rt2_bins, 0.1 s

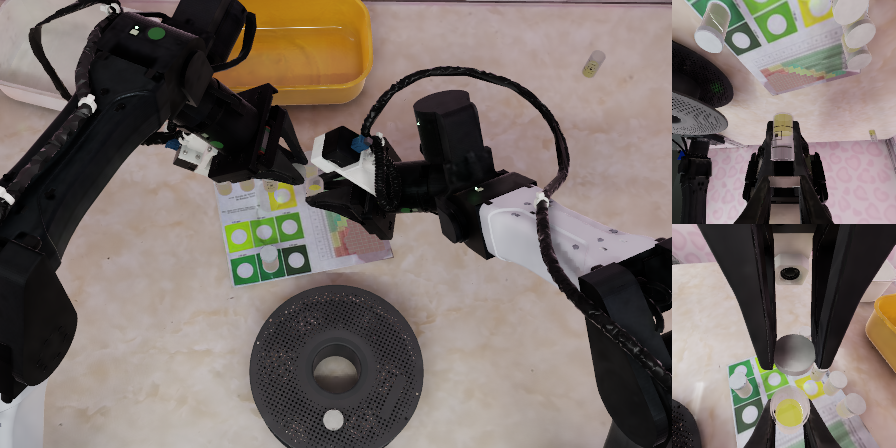R 378 -5 113, 15 89 -44, 99 -17 0, 20. L 385 23 163, -11 -63 -76, 98 -18 1, 22. Camera 20 -6 877, 38 -2 -92, -1 -100 2

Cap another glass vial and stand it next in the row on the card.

0 128 129 128 128 128 129 255 127 126 127 128 128 128 255
